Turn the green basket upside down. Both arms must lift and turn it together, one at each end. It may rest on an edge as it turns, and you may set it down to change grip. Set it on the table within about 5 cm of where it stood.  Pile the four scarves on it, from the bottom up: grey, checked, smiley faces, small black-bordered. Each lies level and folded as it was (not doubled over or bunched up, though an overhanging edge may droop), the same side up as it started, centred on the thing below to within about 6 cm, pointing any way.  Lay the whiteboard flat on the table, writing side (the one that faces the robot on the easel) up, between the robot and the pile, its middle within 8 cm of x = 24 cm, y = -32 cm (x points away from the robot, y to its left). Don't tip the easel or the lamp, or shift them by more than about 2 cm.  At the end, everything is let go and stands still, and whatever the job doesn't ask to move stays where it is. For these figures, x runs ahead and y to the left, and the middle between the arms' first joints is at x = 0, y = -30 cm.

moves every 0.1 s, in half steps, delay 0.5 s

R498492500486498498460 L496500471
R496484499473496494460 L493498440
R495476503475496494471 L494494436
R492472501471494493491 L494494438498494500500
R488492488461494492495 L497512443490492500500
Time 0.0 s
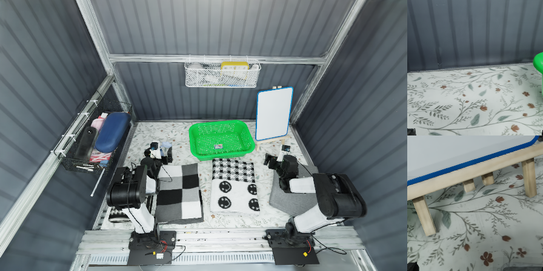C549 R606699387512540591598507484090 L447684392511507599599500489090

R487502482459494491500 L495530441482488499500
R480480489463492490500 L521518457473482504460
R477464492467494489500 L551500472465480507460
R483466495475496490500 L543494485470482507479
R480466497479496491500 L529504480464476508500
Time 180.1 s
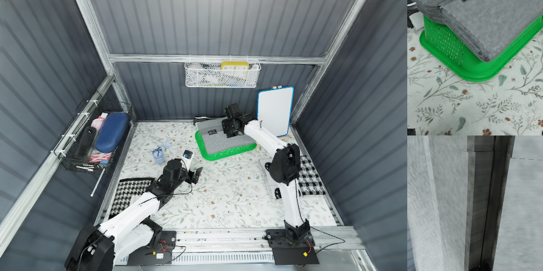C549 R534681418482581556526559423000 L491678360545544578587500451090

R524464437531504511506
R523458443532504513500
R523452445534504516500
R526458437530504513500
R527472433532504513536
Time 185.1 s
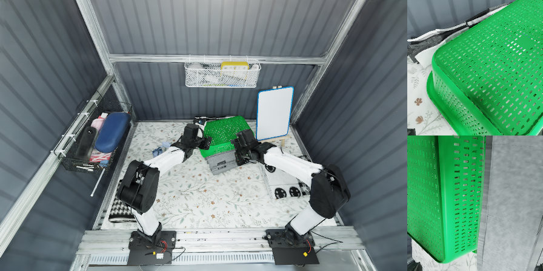C549 R545685385481581556530559425085 L504673407536551578590502457090

R519514485465506492500 L507500558494500501500
R519510483471506493500 L503506545494500501500
R517506482478506497500 L502506539494500501500
R512500490484506497500 L503500543
R511500494486506498500 L500500540
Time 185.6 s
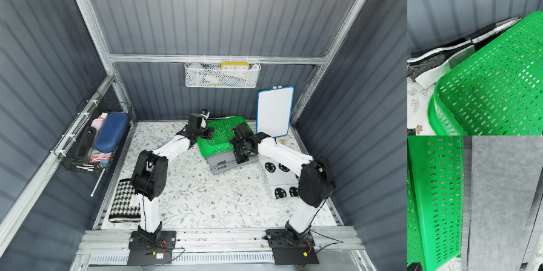C549 R545688385486590542534544417085 L507671419535551578591501458090

R511500498488506498500 L499502532
R511500498488506500500 L498506526494502499500
R511500496488506500500 L497508522
R511498494490506500500 L497510520
R511498494490506500500 L497508522
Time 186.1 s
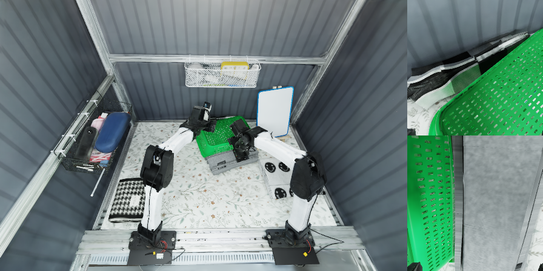C549 R545689385489594533535535413085 L510669430535551579591501459090

R511498494490506498500 L497506522496500499500
R511498496490506498500 L495508517
R511500496490506498500 L494510511
R513500492490506498500 L493510509
R513500492490506498500 L493510509
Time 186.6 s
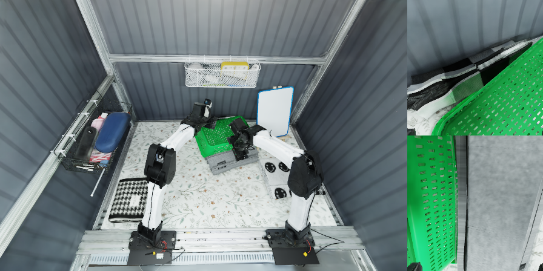C549 R545689386489594532535533412085 L511668434535552578591501459090

R513498492492506501500 L493508509
R513498492492506501500 L493508509
R511500492492506501500 L493508507
R507500493494504499500 L495506503
R501500494
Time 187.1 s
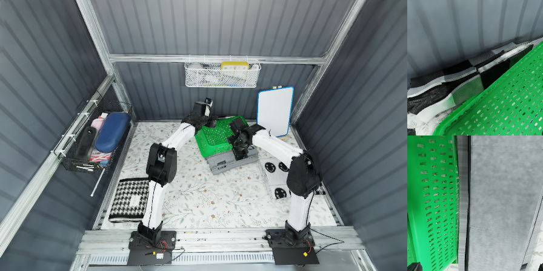C549 R545689387490595531535533412085 L511668435535552578591501459090

R501502496
hold
hold
hold
hold
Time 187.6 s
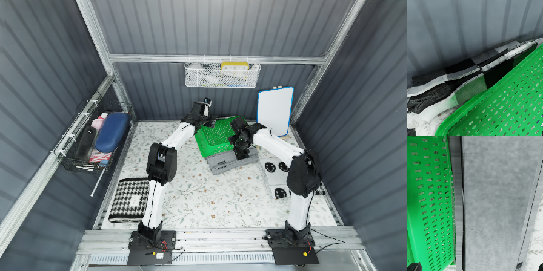C549 R546689386490595528533530411085 L510670436535553577591500459090

R498500502503484496495
R500500502504468490495
R500500502506452487495
R500500502507444483500
R498500502507440483500
R500500502507438481500
R500500502509436481500
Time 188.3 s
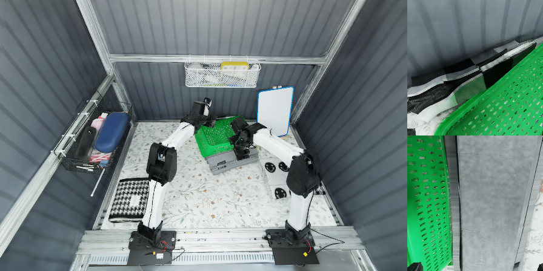C549 R546689386491596527535529411082 L510670436535553577591500459090

R500498502509436481500
R500498502509436481500
R500498502509436481500
R500498502509434481500
R500498502509434481500
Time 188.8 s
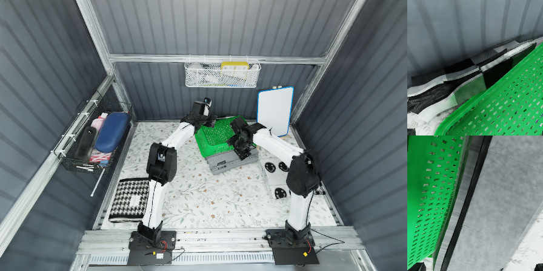C549 R546689386491596527562527426079 L510670436535553577591500459090

R500498502509436481500
R500498502509436481500
R500498502509436481500
R500498502507436481500
R500498502507436481500
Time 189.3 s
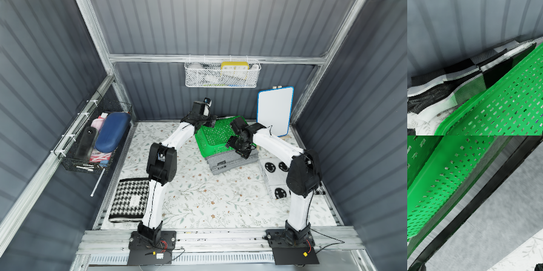C549 R547689386490596527588521458079 L510670436535553577591500459090

R500500502507436483500
R497502504506434485500
R497502504504434485500
R499506504504434486500
R499508504502434486500
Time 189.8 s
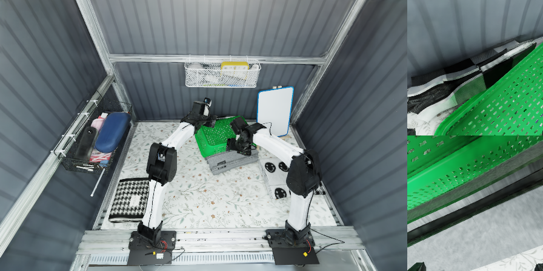C549 R547689386490596527598513488079 L510670436535553577591500459090

R499508504502434486500
R497510504502434486500
R496512501502434488500
R496512501502434488500
R496514501502434488500
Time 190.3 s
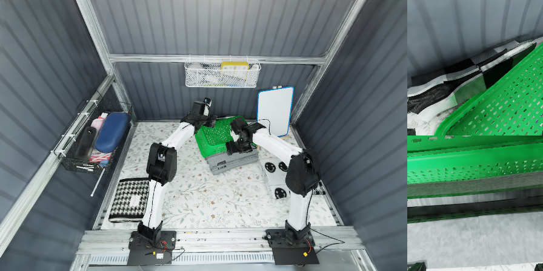C549 R547690386490596525596503528079 L510670436535553577591500459090

R495514503502434488500
R496514501500434488495
R498514502500434488495
R498514500500434490490
R498514500500434490490
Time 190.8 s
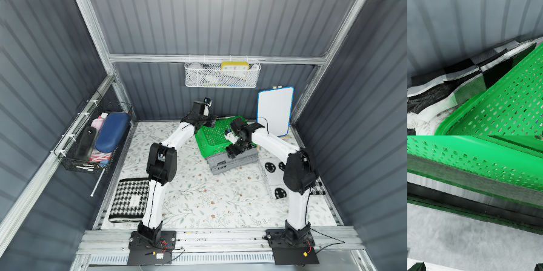C549 R547693386490597521579495561079 L510670436535553577591500459090

R496514497500434490490
R494514497500434490490
R491516494500434488490
R489518492498434488490
R484520487498434486490
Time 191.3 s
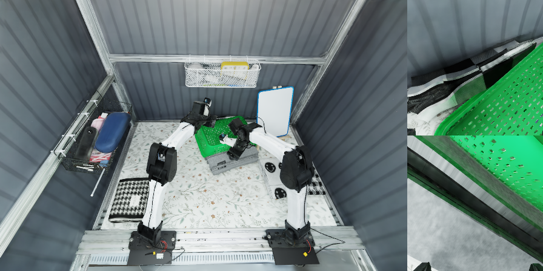C549 R547697387490598517555491583069 L510670436535553577591500459090

R480522485498434486490
R469526479499434484490
R461530476498436486490
R457532477498442488490
R455534479499448492490
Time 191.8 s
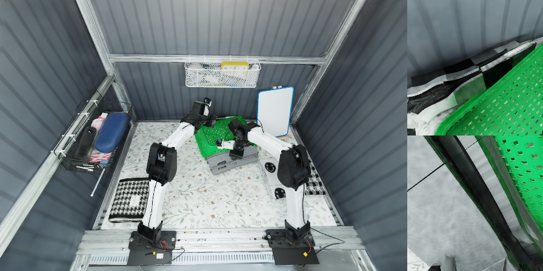C549 R547698387491599514522489597052 L510669436535553577591500459090

R456534483499456494490
R458534485499462496490
R458534485498466498490
R458534483496468499490
R461538480494470499490
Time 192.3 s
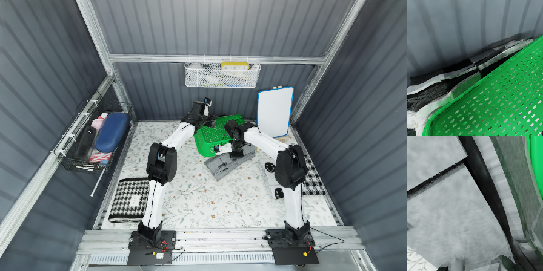C549 R544699384496599511492489599039 L510669436535553577591500459090

R465538480492474499490
R469540479492478501490
R475540476490482500490
R480540475488486500490
R482540473486488500490
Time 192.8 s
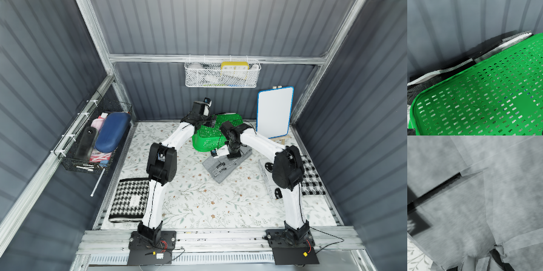C549 R540699384498599514479486597027 L510669436535553577591500459090

R484540471486488500491
R488536472486490500492
R491536470486492500493
R493534470486494500494
R494532473486496500494
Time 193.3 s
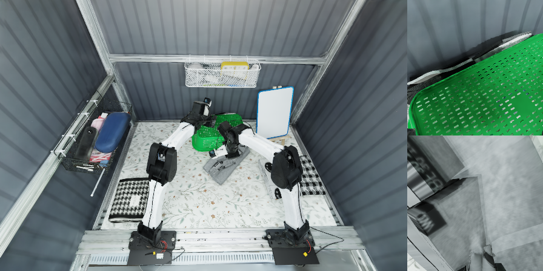C549 R538699385497599516474484595017 L510669436535553577591500459090

R495530471486496500495
R495530471486496500495
R494530473486496500505
R494530473486496500500
R494528473486496500500
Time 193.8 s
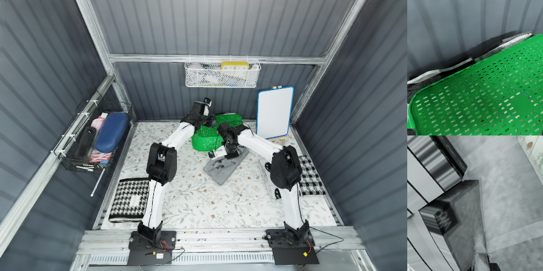C549 R537700385497599517471483594011 L510669436535553577591500459090

R494528473486496500500
R494530473486496500500
R496528473486498500500
R496528473486498500500
R496528473486498500500
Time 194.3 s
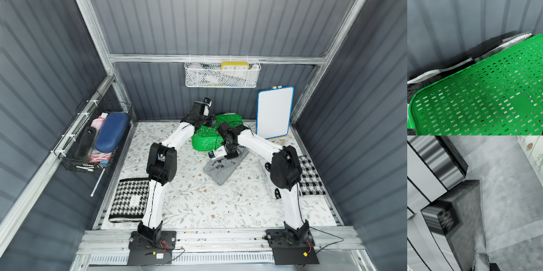C549 R536700385496599517471483594011 L510669436535553577591500459090

R496528473486498500500
R496528473486498500500
R496528473486498500500
R496528473486498500500
R496528473486498500500
R496528473486498500500
R498528473486498500500
R498528473486498500500
R498528473486498500500
R498528473486498500500
R498528473486498500500
R498528473486498500500
R498528473486498500500
R498526473486498500500
R498526473486498500500
R498526473486498500500
R502516476484498497500
R505508481482498497500
R504502485484498497514
R506496489486498500510
R507494491490500498514
R510492504496502497508
R511484510502504498506
R515480506504504499500
R515466504508504499500
R515452504512504500500
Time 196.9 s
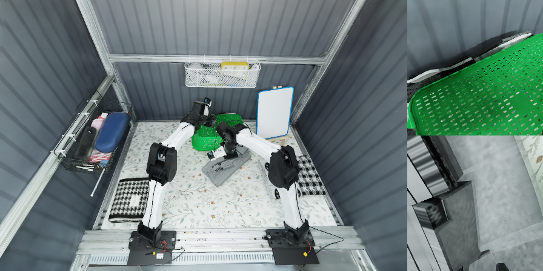C549 R535700383495599510469489594025 L510669436535553577591500459090

R518436499514504500500
R521418493516504501500
R525394486518504501520
R527374482520506501520
R528356478524506502511
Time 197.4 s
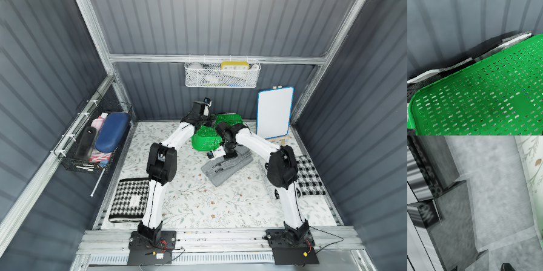C549 R535700383495599510468489594030 L510669436535553577591500459090

R526344476526506504500
R524336479529506507500
R523334483531506509500
R524354488529508507500
R522374491527508506500
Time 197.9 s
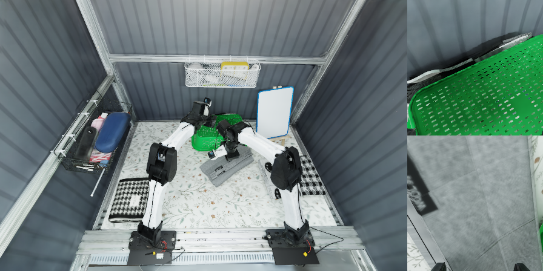C549 R536693380495599511467488594049 L510669436535553577591500459090

R523406496521508505500
R522426500520508503500
R522434503520510503500
R519434507519510505500
R517434507521508505500
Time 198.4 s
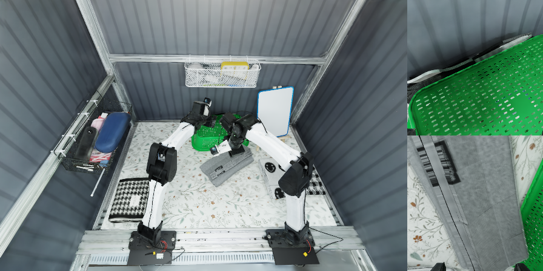C549 R537674375492598518466480592050 L510669436535553577591500459090

R517434509521508507500
R513438508519506507500
R509452507515504506500
R505478507508504503500
R504502503
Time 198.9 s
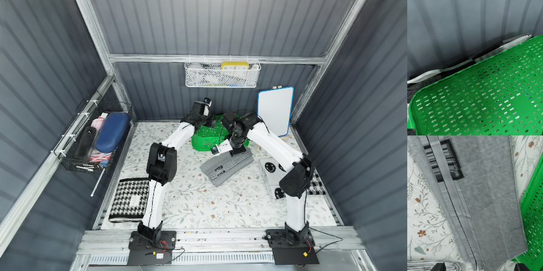C549 R537671374493598519467480592050 L510669436535553577591500459090

R501510504
R500510502
R500510502
R500510502
R500510502
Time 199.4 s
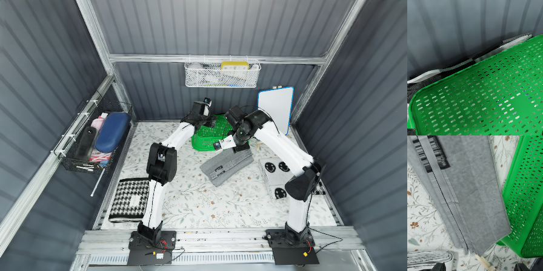C549 R539662374490595528470470591050 L510669436535553577591500459090

R498510502
R498510502
R498510502
R498510502
R498508500
R498506500
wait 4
R503504517504506513460
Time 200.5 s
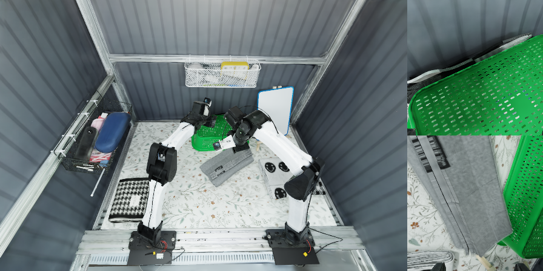C549 R539663374491596528470471591050 L510669436535553577591500459090

R507508532506512523460
R530514541509522534469
R549498550514528541490
R542476543518524539500
R538474542518524539500
R538484540516524539500
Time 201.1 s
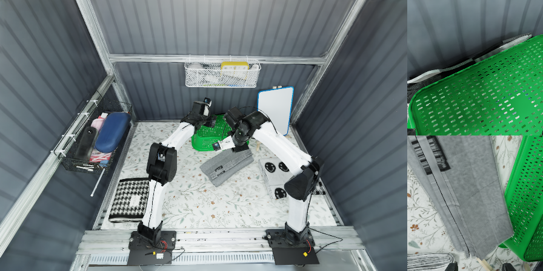C549 R539666375490596526471472592021 L510669436535553577591500459090

R535494532511522534500
R543494535511524534500
R546492540515526535500
R541488535515522533500
R545488537515524533500
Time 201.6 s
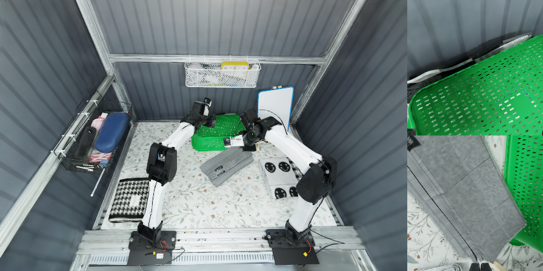C549 R551674382480594529493469595000 L510669436535553577591500459090

R546488542515524535500
R543488537513522530500
R549490538513524530500
R548490540515524531500
R543492537513522530500
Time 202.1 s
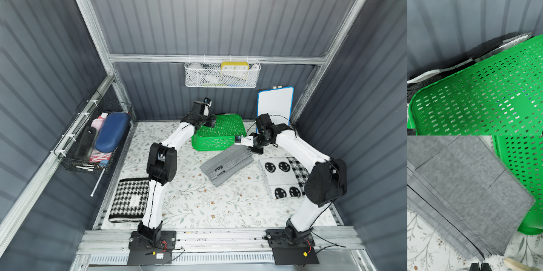C549 R564682387471590533518471594000 L510669436535553577591500459090

R546498540514524527500
R548504544515524523500
R542510541513522520500
R520528542510514514500
R497546544508508511500
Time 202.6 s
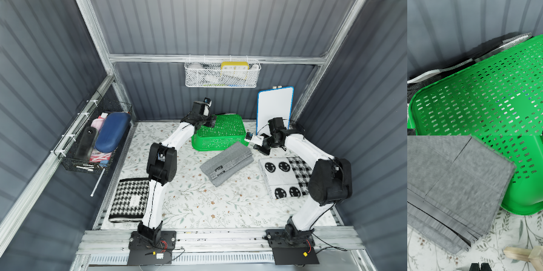C549 R577689393464585540539475589000 L510669436535553577591500459090

R479560543507502507500
R469564542507500505500
R463552541507500505500
R463540541508500503500
R464526535508502503500
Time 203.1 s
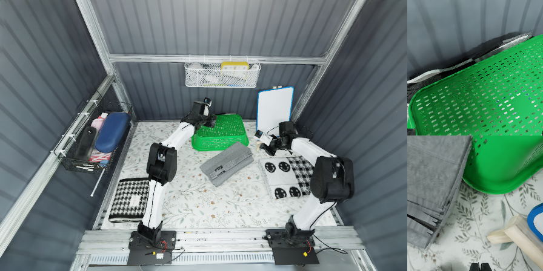C549 R586695399463580548554477581000 L510669436535553577591500459090

R465518527508502501500
R462502512508504501500
R458494497508504499500
R458492485506504499500
R458484483508504499500
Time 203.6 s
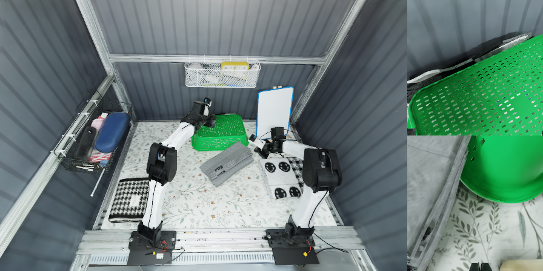C549 R582709403461580545555480581000 L510669436535553577591500459090

R454468487512506500500
R446462481512504502500
R439462478512504502500
R439464476512504502500
R439466476512504502500
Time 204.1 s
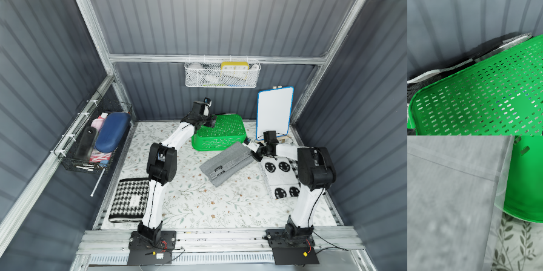C549 R575715401462581544555482581000 L510670436535553577591500459090

R441466476512504502500
R441466474512504502500
R441468474512506504500
R442466472512502504500
R439462474512500504500
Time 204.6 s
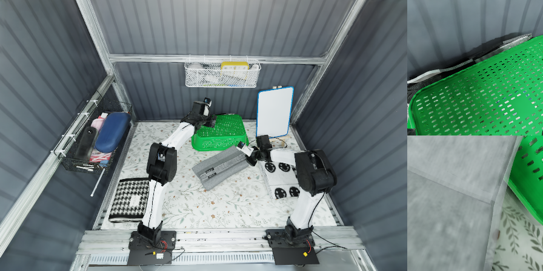C549 R564715393463581545556481580000 L510670436535553577591500459090

R472448475508500501500
R500436476504502501500
R523414471
R530400462500506500500
R524390451500508498500
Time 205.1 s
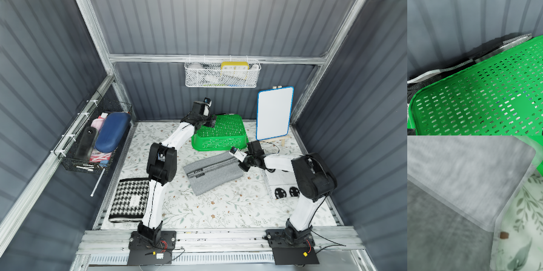C549 R553715384463582545555480581000 L510670436535553577591500459090

R521386445502510498500
R498396439504512501500
R476406435510514502500
R454434434510510502500
R450458435508510501500
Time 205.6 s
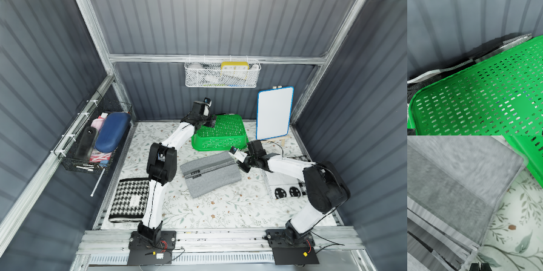C549 R553704378462581545555480581000 L510670436535553577591500459090

R453476438506510501500
R471486453504510501500
R471482455506508503500
R468478457508506503500
R463476454508502503500
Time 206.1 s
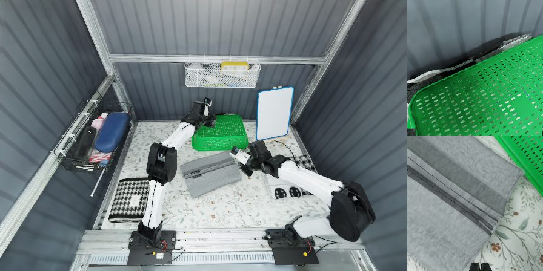C549 R547687364463579549557478579000 L510670436535553577591500459090

R466476458508502503500
R480476473508506503500
R485476479507506505500
R486476484509506506500
R488476486509506506500
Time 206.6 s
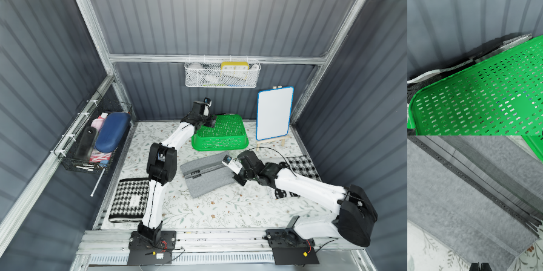C549 R539689353463580548556478580000 L510670436535553577591500459090

R488476486507506505500
R489474490507506505500
R491474491507506505500
R489474492507504505500
R489474492509504506500
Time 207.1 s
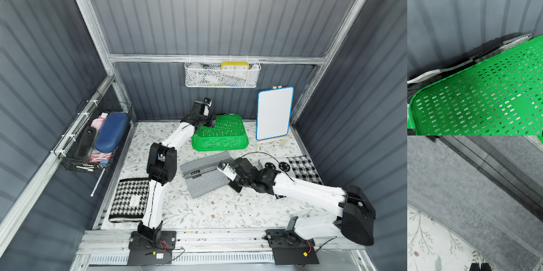C549 R533689346463580547555478581000 L510670436535553577591500459090

R492474497509504506500
R496474501507504505500
R497474506507504505500
R497474506508504503500
R497474506508504503500
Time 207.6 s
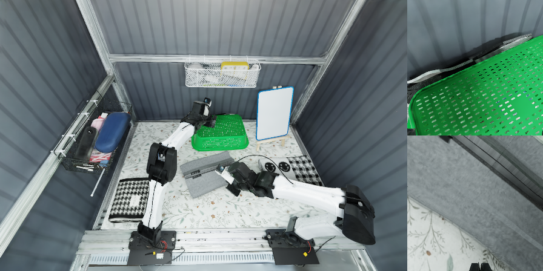C549 R531689343463580547556478580000 L510670436535553577591500459090

R497474506507504505500
R495474505507502505500
R495474505507502505500
R493478505505500505500
R495486503
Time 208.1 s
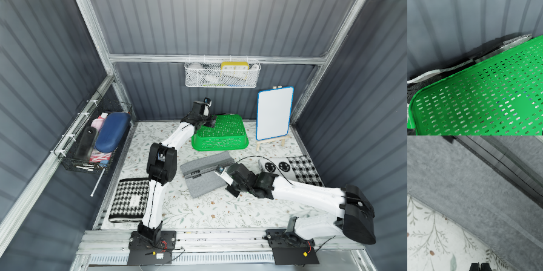C549 R531689342464580548556478580000 L510670436535553577591500459090

R498494502
hold
hold
hold
R500500500494512509540
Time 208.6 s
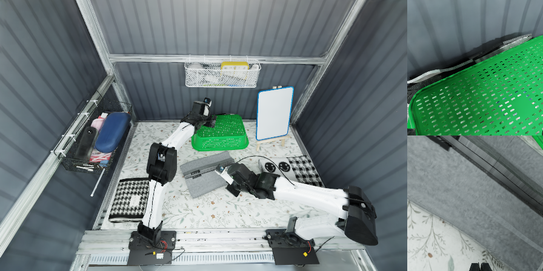C549 R531686343463578551557476578000 L510670436535553577591500459090

R500500500487526518540
R500500500482538525540
R500502500479544531540
R500502500477546533540
R500502500477546533524
R500502500477548533508
R500502500477548533500
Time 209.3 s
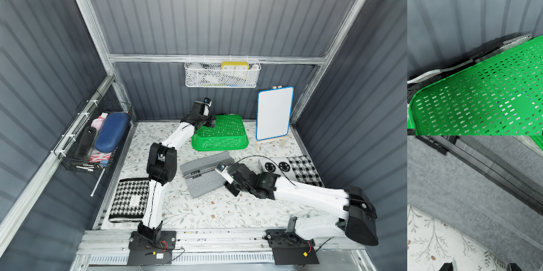C549 R531686343463577551565483574047 L510670436535553577591500459090

R498504502477548533500
R498504502477550533500
R495508503477550533500
R493510505477550531500
R489514508479550529500
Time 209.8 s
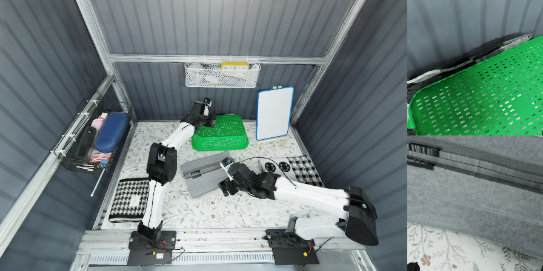C549 R531686343463577551583503556089 L510670436535553577591500459090

R486518510479548527500
R486520510485538520500
R486520510485536518500
R484518512487534516500
R484518512487534516500
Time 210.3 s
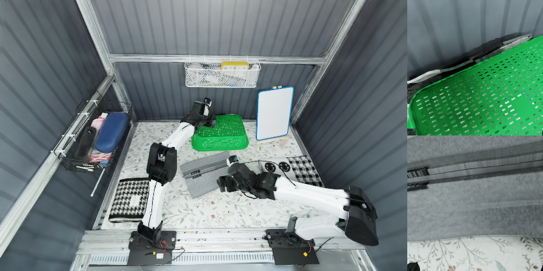C549 R530686343463577552593528524089 L510670436535553577591500459090

R488514510492526511500
R495512507495516507500
R497510506498508502500
R497510506
R497510506
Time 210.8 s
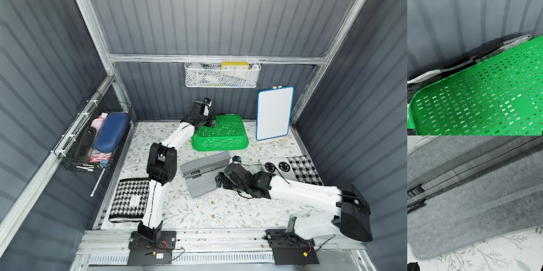C549 R528688344466579552592540500089 L510670436535553577591500459090

R497510504
R499510504
R500506502
hold
hold
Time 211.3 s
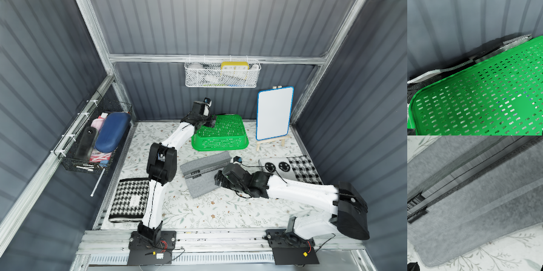C549 R527688344466579552590543494089 L510670436535553577591500459090

hold
hold
R498504502495514507500
R493508503489528517500
R491512507484540522500
